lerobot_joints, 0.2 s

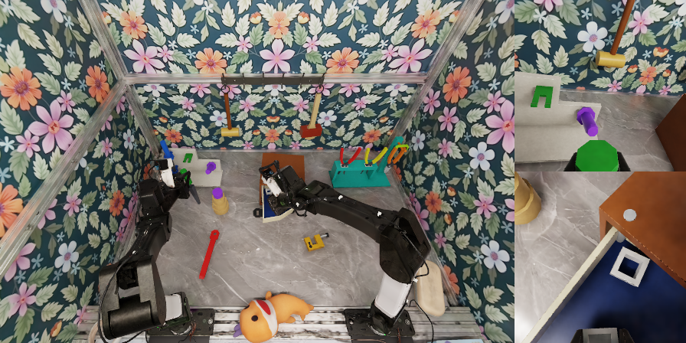R joints 42 105 83 -31 2 4, 362 11 136, 45 37 -82, 62 -79 -1, 22. L joints 15 77 39 27 29 -10, 416 327 226, 95 -26 -19, -21 -95 25, 22. Camera -119 66 889, 64 1 -77, 0 -100 -1
{"right_j1.pos": 42.3, "right_j2.pos": 105.4, "right_j3.pos": 82.7, "right_j4.pos": -31.3, "right_j5.pos": 2.0, "right_j6.pos": 3.7, "right_grip.pos": 23, "left_j1.pos": 14.7, "left_j2.pos": 76.8, "left_j3.pos": 38.8, "left_j4.pos": 27.4, "left_j5.pos": 29.2, "left_j6.pos": -10.1, "left_grip.pos": 23}

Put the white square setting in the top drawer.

{"right_j1.pos": 41.6, "right_j2.pos": 106.5, "right_j3.pos": 82.8, "right_j4.pos": -30.7, "right_j5.pos": 2.1, "right_j6.pos": 2.8, "right_grip.pos": 0, "left_j1.pos": 16.4, "left_j2.pos": 85.8, "left_j3.pos": 38.0, "left_j4.pos": 43.5, "left_j5.pos": 24.2, "left_j6.pos": -5.4, "left_grip.pos": 0}
